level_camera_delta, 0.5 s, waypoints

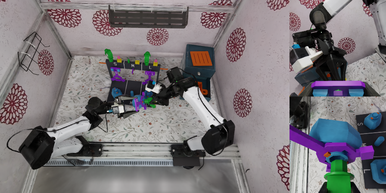R 52 736 376, -73 69 -3, 12 17 98, 27. L -35 676 320, 99 -14 7, 13 55 -83, 64. Camera 972, 1 88 48, 100 -2 0

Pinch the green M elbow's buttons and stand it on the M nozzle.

R503494498501499500473 L500498499501500499459
